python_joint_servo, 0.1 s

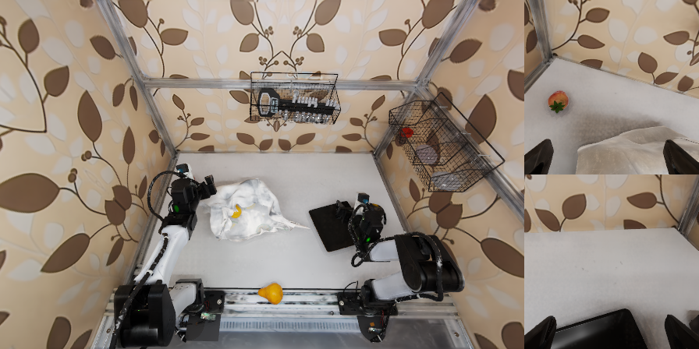R joints 0 87 12 59 0 3, 360 -302 92, 96 1 -27, -1 -100 -5, 93. L joints 2 64 40 3 0 -15, 378 314 219, 93 2 -37, 12 -96 25, 93. Camera -122 69 890, 62 0 -78, 1 -100 0
right.servo_j([0.005, 1.511, 0.217, 1.027, -0.005, 0.046])
right.gripper.move(0.093)
left.servo_j([0.037, 1.120, 0.698, 0.048, 0.009, -0.265])
left.gripper.move(0.093)

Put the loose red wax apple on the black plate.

left.servo_j([0.174, 1.411, 0.985, -0.163, 0.065, -0.163])
